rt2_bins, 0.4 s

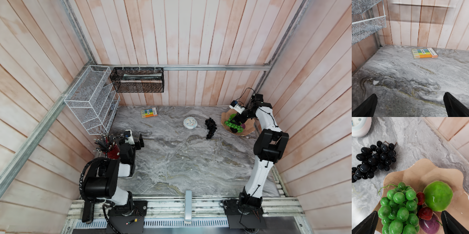R 508 -363 142, 43 33 -84, 71 -70 9, 87. L 380 321 119, 98 9 -20, 10 -99 4, 94. Camera -118 47 909, 64 0 -77, -1 -100 -1

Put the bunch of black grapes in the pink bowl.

0 115 167 138 137 126 77 0 128 128 128 128 128 128 0
